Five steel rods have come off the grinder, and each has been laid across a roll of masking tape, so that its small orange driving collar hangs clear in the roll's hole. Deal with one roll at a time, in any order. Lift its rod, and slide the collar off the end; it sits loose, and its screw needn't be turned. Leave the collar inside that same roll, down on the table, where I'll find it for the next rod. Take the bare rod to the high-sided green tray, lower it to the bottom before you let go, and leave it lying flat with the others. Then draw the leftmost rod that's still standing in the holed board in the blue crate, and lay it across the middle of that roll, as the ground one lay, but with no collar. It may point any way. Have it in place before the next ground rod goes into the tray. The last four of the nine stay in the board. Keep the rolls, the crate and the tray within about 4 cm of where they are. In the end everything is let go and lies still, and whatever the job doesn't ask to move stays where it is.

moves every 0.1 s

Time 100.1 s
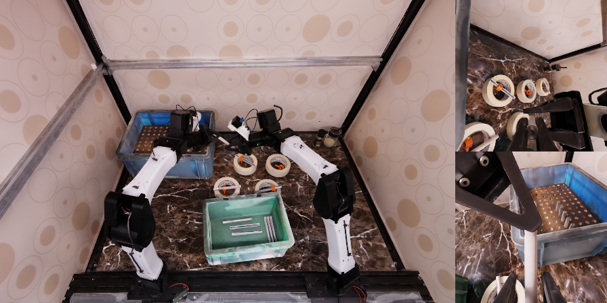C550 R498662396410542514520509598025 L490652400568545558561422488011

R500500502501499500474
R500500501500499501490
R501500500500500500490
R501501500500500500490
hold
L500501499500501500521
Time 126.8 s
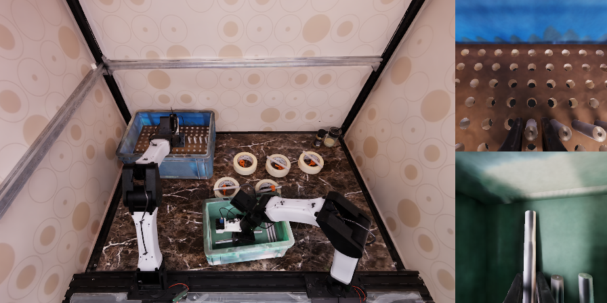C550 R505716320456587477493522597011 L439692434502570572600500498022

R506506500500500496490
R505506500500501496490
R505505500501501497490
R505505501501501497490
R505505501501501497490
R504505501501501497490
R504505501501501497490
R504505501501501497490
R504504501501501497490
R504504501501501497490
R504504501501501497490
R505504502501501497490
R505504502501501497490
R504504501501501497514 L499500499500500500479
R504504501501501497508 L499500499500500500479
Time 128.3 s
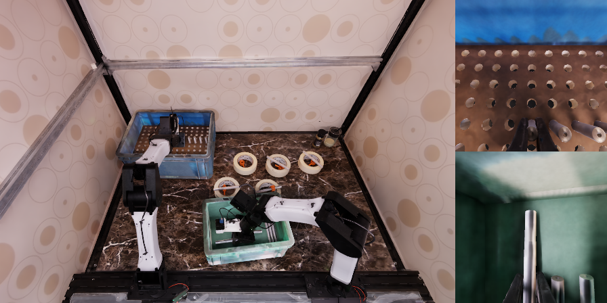C550 R505716320456587477493522597012 L439692434502569572600500498011

R504504504501501497507 L499495498499500500490
R504505511502501497500 L499490497499500500490
R503504513502501498500 L499478497499500500490
R503502515502501498500 L499467497
R504488514502502498500 L499457496
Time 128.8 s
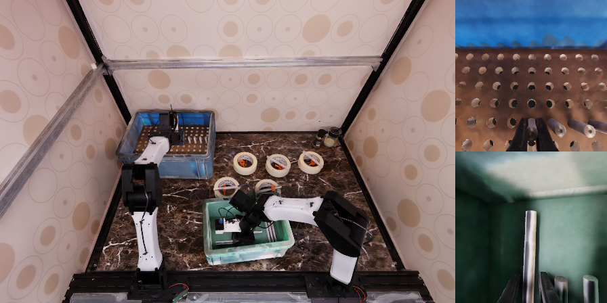C550 R505716319458587475492524597019 L439689434502570571600500498011

R504473513503502498500 L499451495499500500490
R502449511505501500500 L499447494
R497425505506499504500 L499445493
R490428502505498509500 L499465492
R487415504506499516500 L495471476496501495490
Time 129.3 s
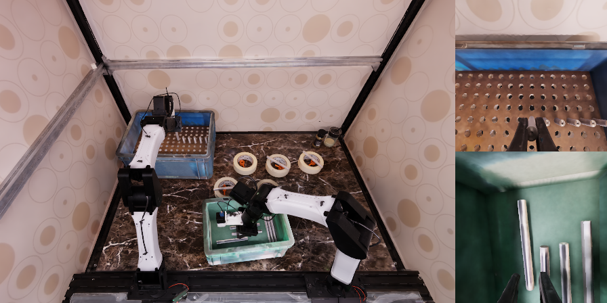C550 R509708323467592481498520598019 L439668434501568573600500498011

R489413504505500519500 L491475459493502490490
R489428502503499518500 L492477462494502490490
R488423517504501524500 L506457457499502485490
R490422531504502528500 L524443455503503480490
R489432525503501526500 L527453462503503482490
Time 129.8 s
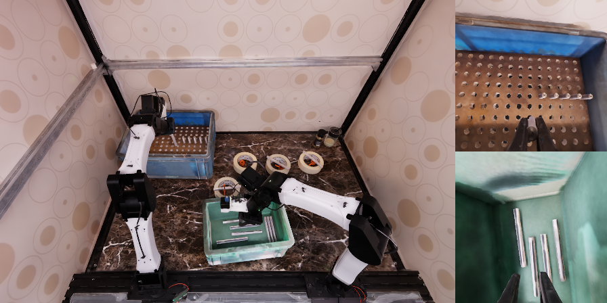C550 R511691332457590488504515599019 L437661422512573568599486498011

R487427532505500529500 L535452463504503479490
R486425536506499532500 L541455463503503476490
R484431527506497529500 L536468470502503480490
R486436530506497528500 L536468472502504482490
R484442527507496526500 L535468474503503482490
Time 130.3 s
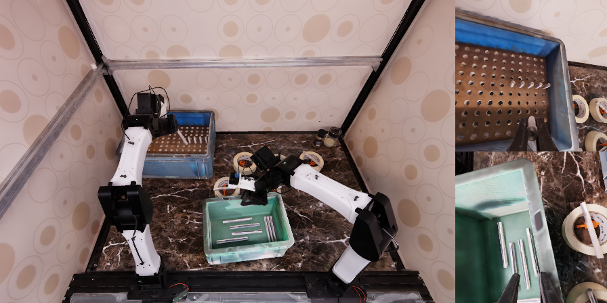C550 R513680344443582493508514599019 L446651413526568569594467496011

R484441535508497527500 L537468472503503481490
R486447530508497525500 L532470476504503484490
R485448529508496525500 L535470477505503484490
R484446530509495526500 L537473478506503483490
R484442537510496527500 L542477475505503481490
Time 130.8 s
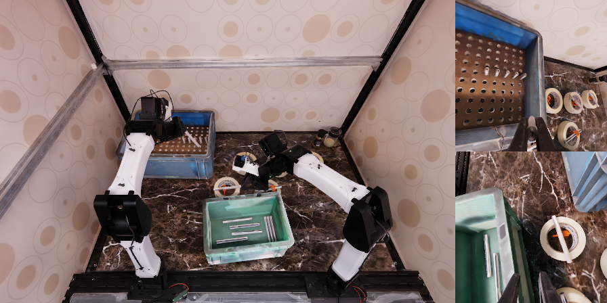C550 R513674359432573499512513598019 L458648404540563567586450496011

R486444531510496525500 L535477480505503484490
R486444530510496525500 L536480482506503484490
R485444531510495525500 L537485483506503483490
R485443536511496526500 L540492480505504483490
R487446531511496524500 L536488483505504485490
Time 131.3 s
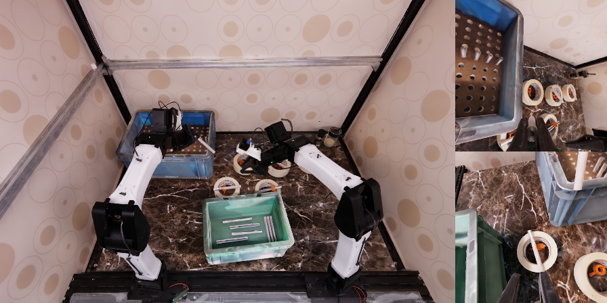C550 R513670372423564504515511598019 L470651398550558564578438496011

R485450525510495523500 L531485486507503486490
R482451520510494522500 L526482488507502487490
R481453519510494521500 L524483487507502488490
R484454516510495519500 L522482489507503489490
R486453513510494518500 L519482490507503490490
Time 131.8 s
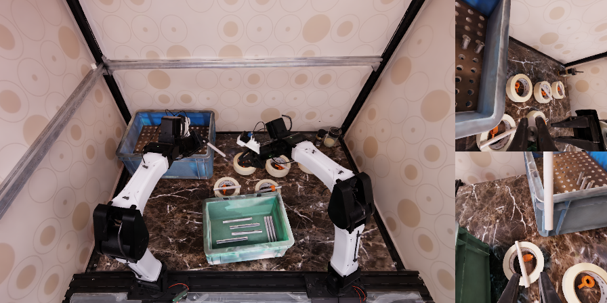C550 R511670382418556507517511598019 L479654395557553563571429495011

R487452511510494517500 L516482490507503492490
R487451509510494517500 L514482490507502493490
R488453507509494516500 L514482489506503493490
R488454507509494516500 L513482490506503493490
R489454507509494516500 L513483490506503493490
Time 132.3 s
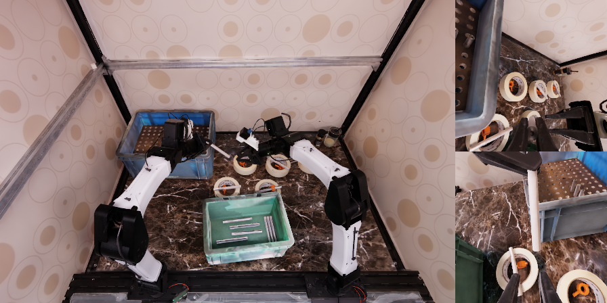C550 R509669387415552509517511598019 L483656394560549563567426495011

R490455505509494515500 L511482490506502494490
R491454501509494514500 L510481490506502495490
R491453499510493513500 L507479492506502496490
R491453498510493513500 L505479492506502496490
R491453498510493513500 L505481492506502497490
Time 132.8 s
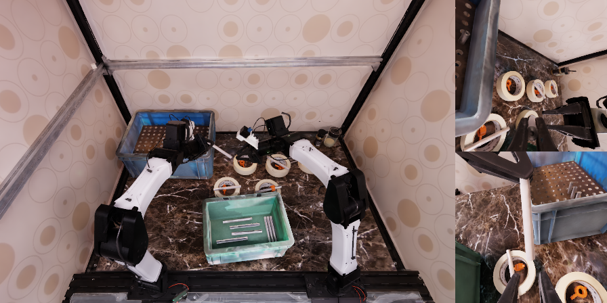C550 R509669389414551510518511598019 L484656394561548563565424495011

R492455497509493513500 L505481492506502497490
R493459496508494511500 L505483493505502497490
R495468494506495509500 L504488496504502498490
R497477493504496506500 L502497499
R499483493502497504500 L501504500
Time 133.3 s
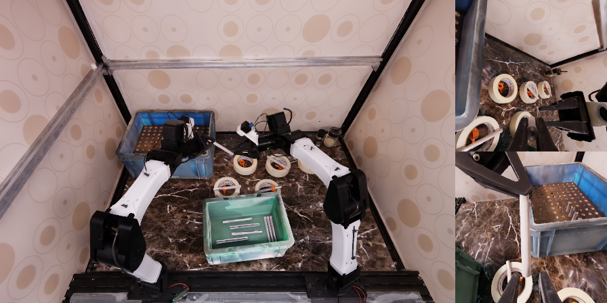C550 R506662389410542509513506599019 L485650392563542565563423489011

R500486495502498502500 L500505500
R501491497 L500504500
R501497499 L500502501
R501502499 L500502501
R501505500 L500502501
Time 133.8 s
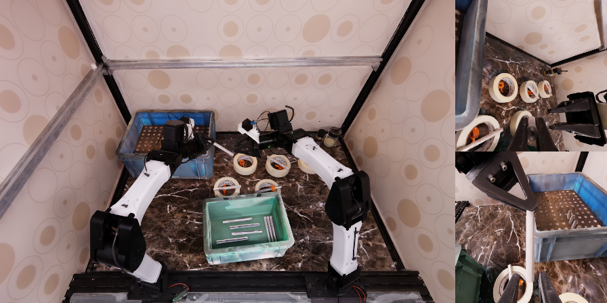C550 R506657388408539508510504599019 L485651392563542565563423489011

R501505500 L500502501
R501505500 L500502501
R501504500 L500502501
R501504501 L500502501
R501503501
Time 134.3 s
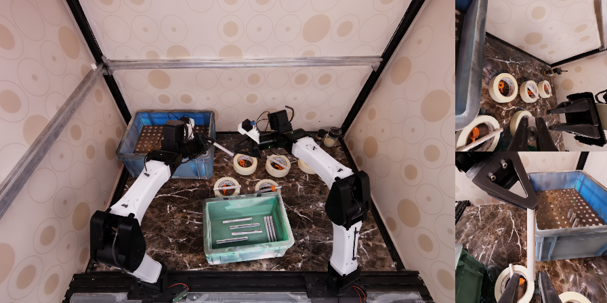C550 R506658388409540508510505599019 L485651392563542565563423489011

R501503501
R500503501
R500502501
R490505502500501500507
R481507503500500500507
R476508503
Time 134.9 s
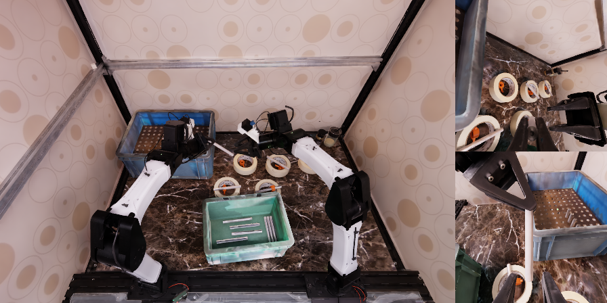C550 R506657388409540509511503599025 L485651392563543565563423489011

R478508503
R478512505
R481515507
R481516507
R481515506
